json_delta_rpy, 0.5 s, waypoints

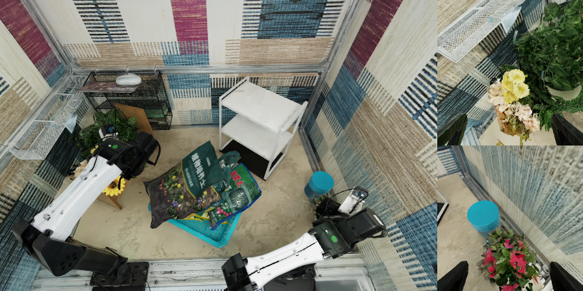R 138 -476 232, 64 -55 -53, -63 -78 4, 90. L 301 318 336, 48 78 -41, 64 -63 -44, 94. Camera -105 -58 893, 62 -1 -78, -3 -100 -1

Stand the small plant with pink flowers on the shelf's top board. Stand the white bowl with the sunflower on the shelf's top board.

{"right": {"position": {"x": 11.2, "y": -13.8, "z": 18.2}, "rotation": {"roll": -1.9, "pitch": -5.8, "yaw": 0.1}, "grip": 0.97}, "left": {"rotation": {"roll": 0.1, "pitch": 0.1, "yaw": -0.1}}}
